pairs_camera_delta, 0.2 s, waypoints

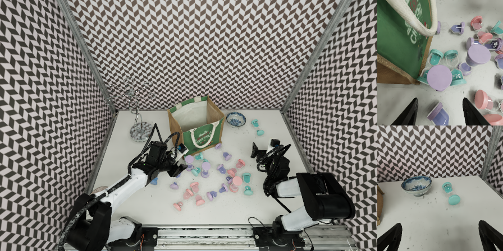R 379 100 896, 4 -67 74, 100 4 -2, 92. L -33 176 849, 63 7 77, 57 64 -52, 59. Camera 883, -1 -63 -77

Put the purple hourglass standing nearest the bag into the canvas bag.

L: position x=+7 y=-11 z=+18 rotation rx=+1.6 ry=-5.4 rz=-8.2 grip=-1
